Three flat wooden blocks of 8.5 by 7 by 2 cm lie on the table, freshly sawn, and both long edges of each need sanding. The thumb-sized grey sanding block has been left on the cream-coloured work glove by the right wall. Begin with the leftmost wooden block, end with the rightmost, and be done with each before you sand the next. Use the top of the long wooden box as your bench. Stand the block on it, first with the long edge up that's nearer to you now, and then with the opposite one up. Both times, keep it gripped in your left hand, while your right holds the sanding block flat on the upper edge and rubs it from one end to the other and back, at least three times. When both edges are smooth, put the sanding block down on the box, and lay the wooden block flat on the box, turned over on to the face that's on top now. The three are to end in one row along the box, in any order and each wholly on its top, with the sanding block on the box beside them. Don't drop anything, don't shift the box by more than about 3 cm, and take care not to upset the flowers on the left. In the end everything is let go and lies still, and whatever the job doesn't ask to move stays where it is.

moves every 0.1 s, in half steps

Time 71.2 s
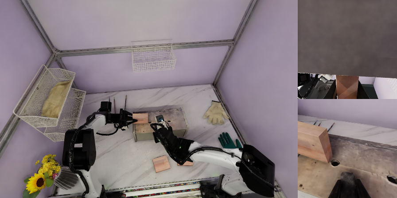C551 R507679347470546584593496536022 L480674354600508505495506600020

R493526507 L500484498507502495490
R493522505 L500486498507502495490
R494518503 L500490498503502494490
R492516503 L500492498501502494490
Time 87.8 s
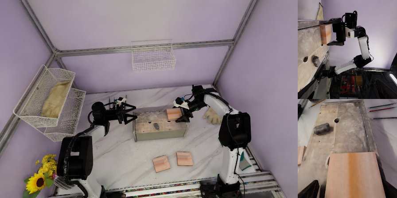C551 R535682364420559489490505599091 L480658354599500512500400502080

R498464516514500502500 L500504502589500511500
R498440514512500502500 L500504502625500514500
R498416514512500502500 L500502502643500516500
R494394503512498503500 L500500502647500517500
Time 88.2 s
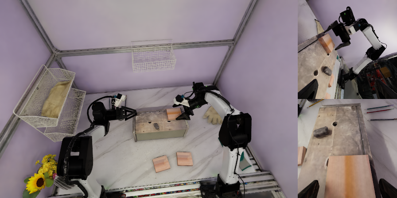C551 R535676366421560492491502600091 L480659354599500512506414450080

R492390487508496503500 L500502502645498516500
R493408479 L500502502619498513500
R484428452504494501500 L500502500609500512500
R477444429504494499500 L500504500603500513500
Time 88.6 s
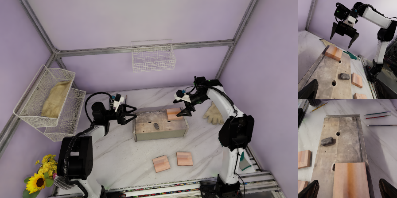C551 R534667364422561490490503599091 L480658354599500512511458410080

R471448410506492497500 L500506500605500513500
R476446432510494501500 L500506500577500510500
R477454441516496502500 L500504500575500510500
R477474441514496502500 L500502500579500510500
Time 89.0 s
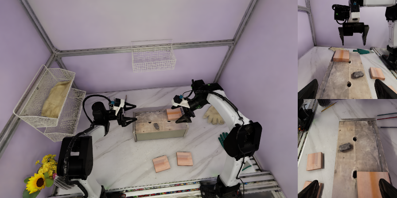C551 R531664351424564487487506599091 L480659354599501512512500401080

R473488426512496500500 L500502500589500511500
R473478446516496502500 L500502500571500509500
R472474448520496504500 L500500500573500509500
R472478448520496504500 L500500500580500508500
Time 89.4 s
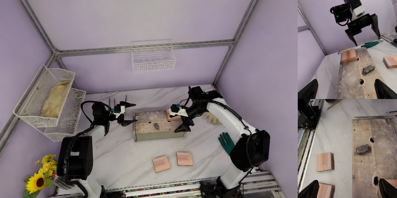C551 R527666339427567484485508599091 L480660354599501512511538408080

R470486434518496502500 L500500500590500509500
R472480450518496504500 L500500500571500509500
R472478452520496504500 L500506500573500509500
R472482450518498504500 L500508500577500510500
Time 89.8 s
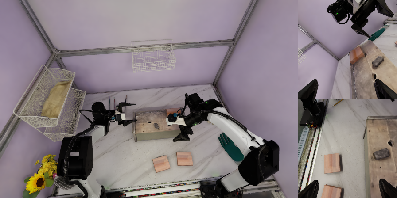C551 R524668327430569483483507598091 L480659354599500513509571431080

R470488436516496504500 L500504500587500511500
R472480452515496506500 L500504500567500509500
R471484456517498506500 L500504500569500509500
R470494454517498506500 L500504500575500510500
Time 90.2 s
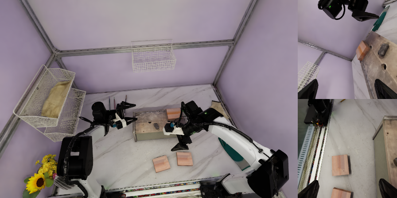C551 R521670316433572481480507598091 L480659355599500513504593463080

R468502437516496504500 L500504500585500511500
R471490458515498506500 L500504500567500509500
R473504474517500508500 L500504500542498505500
R474524481517498508500 L500504500518498502500
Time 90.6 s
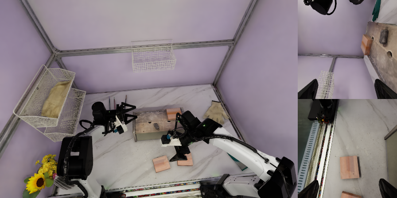C551 R519675306437575481478507597091 L480659355599500513500600495080

R475544473515496506500 L500504500506496501500
R474522485515496508500
R473522505519496512500 L500504500
R474528517518496514500 L500506498494496499500
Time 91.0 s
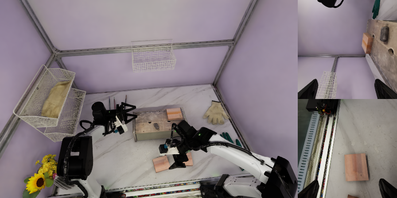C551 R519686300441578480477508597091 L480659355599500514500600499080

R478546515517494512500 L500506498494498499500
R476536513517494512500 L500506498
R474530517517494512500
R471522519516494514500
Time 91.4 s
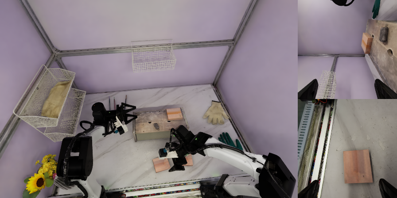C551 R519695300443580480477507597091 L480659355599500515500600498080

R473520519514494514500
R474516517514492514500
R474510515514492516500
R474502515514492516500
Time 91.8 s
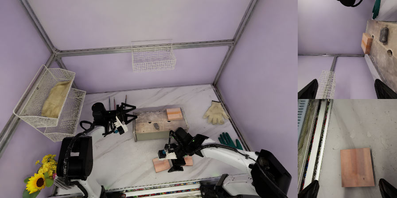C551 R519701300443580481477507597091 L480659355599500515500600497080

R476500513514492514500
R476498513512492514500
R478500511512492514500
R478502511512492514500
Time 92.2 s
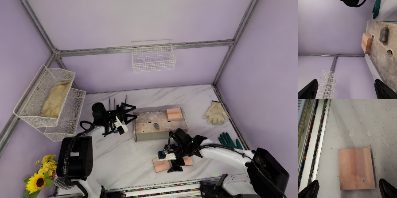C551 R519704301443580481477506597091 L480659355599500515500600497080

R478498511512492514500
R478490511512492514500
R478484511512492514500
R479482509512492514500
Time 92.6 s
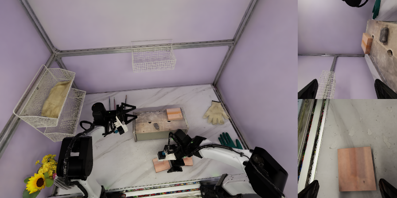C551 R519705301443580481477506597091 L480659355599500515500600497080

R479482509512492514500
R481482510512492514500
R483484508511492511500
R487486504507494509500
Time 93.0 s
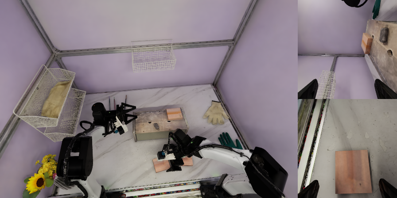C551 R517705302441579483474501597091 L480659355599500515500600497080

R492488501503496506500
R494490501
R496490499
R496492499
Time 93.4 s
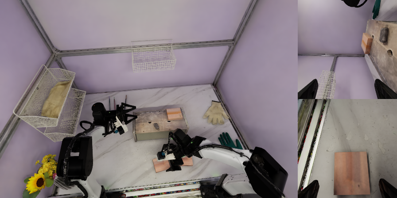C551 R516704302440579483473500596091 L480659355599500515500600497080

R496492499
R498494500
R498494502
R498496502
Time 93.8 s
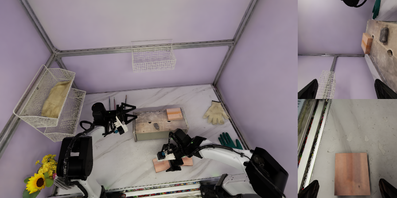C551 R516704302440578483472500596091 L480659355599500515500600497080

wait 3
R497508506
R497518508
R495536509
R495550507498498498500
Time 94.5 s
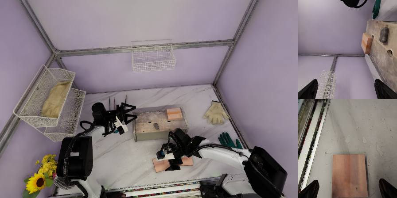C551 R515704303439577484472498596091 L480659355599500515500600497080

R499552504
R504550499
R509546495
R509546495
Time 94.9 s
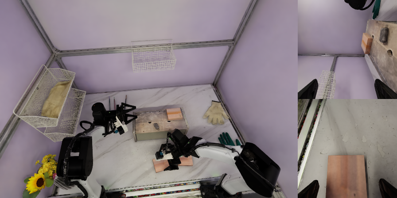C551 R514709304439577483472498596091 L480659355599500515500600497080

R511546493
R511544493
R511542493
R511542493
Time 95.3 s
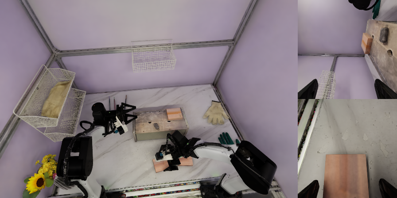C551 R514712304438577483472498596091 L480659355599500515500600497080

R511538493
R513532492
R513528492
R513526492
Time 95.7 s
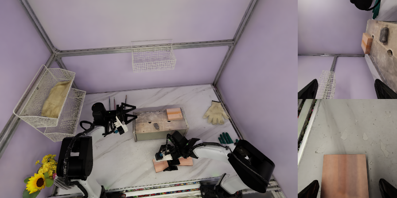C551 R513713304438577484472497596091 L480659355599500515500600497080

R513526490497500496500
R515526490495500495500
R513524492495500495500
R508514497
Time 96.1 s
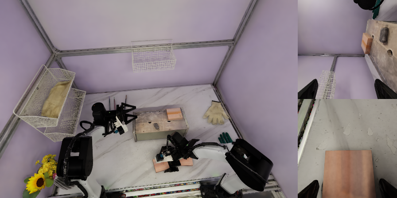C551 R515716303440578482472500596091 L480659355599500515500600497080

R502504500
hold
hold
R500500498500500500460
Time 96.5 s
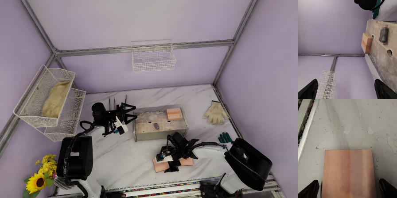C551 R515716303440578482471500596083 L480659355599500515500600497080

R500500498500500500460
R500500500500500500460
R500500500500500500460
R500500498500500500460
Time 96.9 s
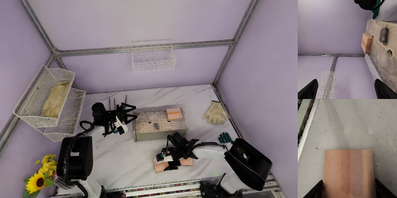C551 R515716303439578482471500596072 L480659355599500515500600497080

R500500498500500500460
R500488498
R498476498
R496454498
R494430499
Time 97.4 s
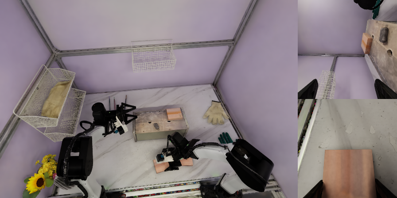C551 R516715302440578481471501596072 L480659355599500515500600497080

R489406511502506500490
R488392519504508502490
R494412515502510500490
R503418523501514496490
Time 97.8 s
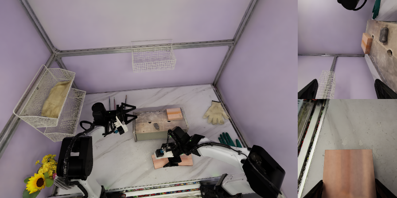C551 R514701304438576484473498596072 L480659355599500515500600497080

R508422529497518494490
R507408541499520496490
R506424535502516498490
R510426535502518498490 L504500497
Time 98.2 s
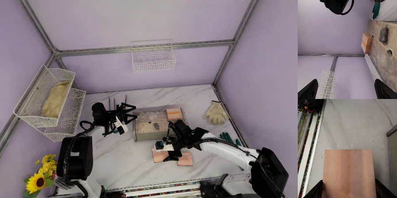C551 R514691309437577487479500598072 L480659355599500515500600497080

R513426538501520496490 L511500493500502500500
R514412552501524496490 L515500490500504500500
R509426543502520498490 L513496494
R509430539502520498490 L519496490502506500500
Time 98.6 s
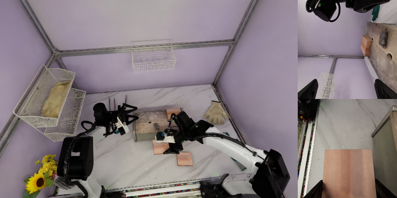C551 R514681316436577492487499599072 L482660354599500513500600497080

R515434538499520496490 L524496487502508500500
R516418552501524496490 L533496482500510500500
R509432543502520498490 L524496485500508500500
R509440541499520496490 L528496483500508500500
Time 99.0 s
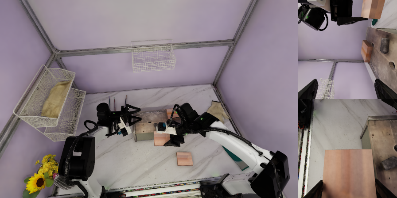C551 R515671322435576498495498600072 L486660351600500508500600497080

R513444540495522493490 L535496478500510500500
R513426554497526494490 L546496472500514500500
R511438544501522496490 L535496478500510500500
R501454540501522496490 L542494471500514500500
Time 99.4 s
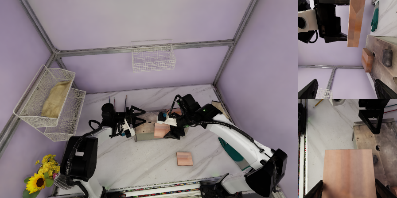C551 R516661329435576504504499600072 L493660348600500501500600496080

R493472537497522494490 L547494466502516500500
R488474547497522494490 L553494460502518500500
R489474539501518496490 L538494471502512500500
R497480524502514498490 L527492477502508500500
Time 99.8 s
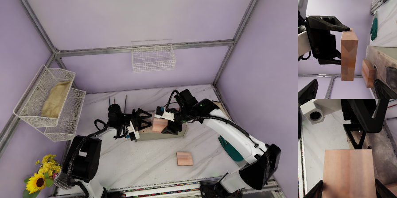C551 R514660334437578506511501599072 L500661342600500492499600496080

R503484510502510498490 L523490481502508500500
R503484508504508499490 L525490479502508500500
R501484508504506499490 L525488479502508498500
R501484508504506501490 L518486482504506499500
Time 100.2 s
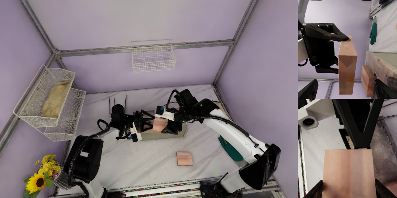C551 R514660335438578507513501599072 L504661339599501488499600496080

R501484508504506501490 L514486486504506499500
R499488506 L514488488
R499490504 L516488486502506498500
R500492502 L516488488
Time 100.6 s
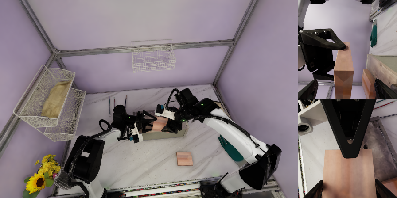C551 R514658336439578510516500599072 L507661337599500485499600496080

R498494500 L511488491
L504490497
L502492498
L500492500
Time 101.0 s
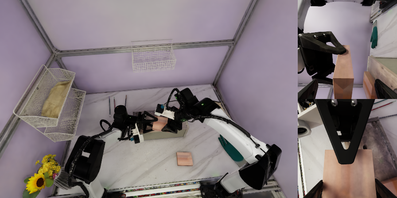C551 R514658336439578510516500599072 L507660337599500484499600497080

L500492500
L500492500
L500492500
L500494500
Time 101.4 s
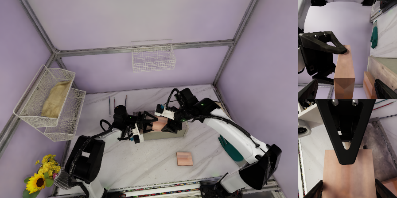C551 R514658336439578510516500599072 L507660337599500484499600496080

L500494500
L500496500
L500496500
hold
L500496500
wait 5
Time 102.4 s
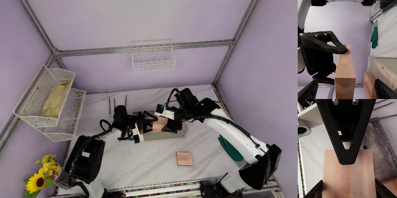C551 R514658336439578510516500599072 L507660337599500484499600496080

L500496500502500500460
L500496500502500500460
L500496498502500500460
L500496498502502500460
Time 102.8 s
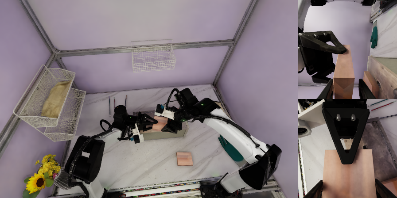C551 R514658336439578510516500599072 L507660337599500484499600497026

L500494498502502500468
L500502502498500500480
L500504502498500500480
L500504502498500500481
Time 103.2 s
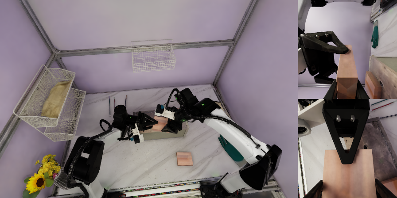C551 R514658336439578510515500599072 L508659336599500484500600498020

L500504502
L500504502
L500504502
L500506502
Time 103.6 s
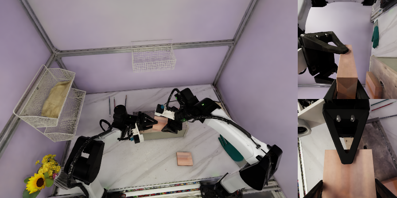C551 R514658335438578510516500599072 L508659336599500484500600499020

R500504502 L500506502
L500506502
L500506500
L500506500
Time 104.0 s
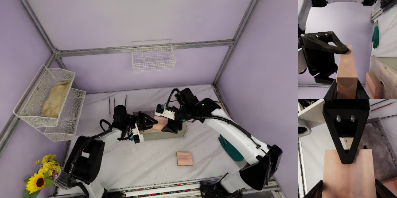C551 R514658336438578510516500599072 L508659336599500484500600499020

L500506500
L500506500
L500506500
L500506500
L500506500
R498504500500498500517 L500506500
R500502500500498500517 L500504500
R500502502500500500515
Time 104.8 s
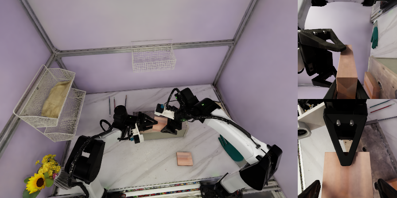C551 R513657336437577511515498599087 L508660336599500484499600496020

R504506497
R505508493 L500494500
R505508493 L500492500
R517504492 L491494505502498500490
R527502491 L485494510500496500490
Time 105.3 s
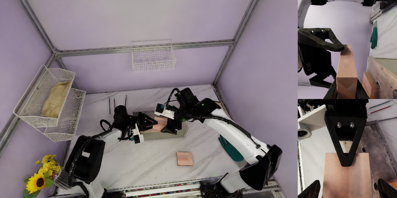C551 R514657336437577511515499599087 L508660337599500484499600494020

R546496488498506500500 L469496520496490501490
R562488486498510502500 L456496527492486501490
R554486487501518506500 L437498538486480502490
R535486492502524512500 L428496541481478504490
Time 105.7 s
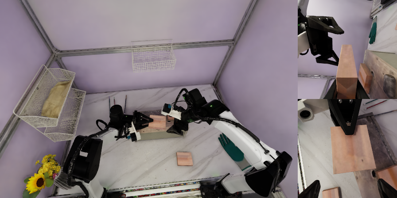C551 R522657335437577514521499598087 L501662342600501492498599488020

R510502499504532515500 L424494545477476503490
R494506513504540517500 L422492545478478501490
R487502523506538515500 L440486531484482500490
R480496530510540515500 L439484533484484500490
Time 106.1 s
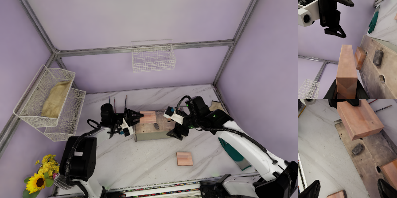C551 R522660333436573522534501594087 L488664350600502506500597475020

R479496536514544516500 L437486534482482500490
R484494534512542516500 L443484533484484500490
R481494538516548518500 L461480523450490494490
R476494543518554520500 L485478510415496489490
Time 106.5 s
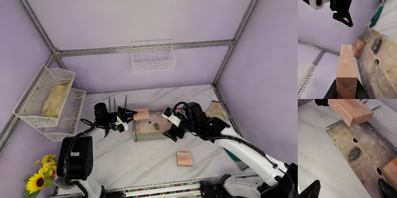C551 R519664335437570535549500587087 L480665354599503515504591458020

R472498543520558521500 L498478502383500483490
R474494547522562521500 L500478502367500481490
R477490554525566523500 L500478500359500480490
R479488556527568524500 L500478502357500480490
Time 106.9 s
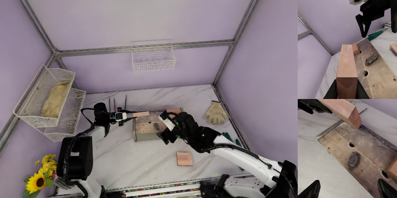C551 R513668336443564552566498575087 L480665354599503515512546412020

R479494556527568524500 L500486500395502485490
R481500558527570524500 L500494500433502489490
R483514558526570521500 L500510500462506495490
R487518557526566519500 L500522500476508497490
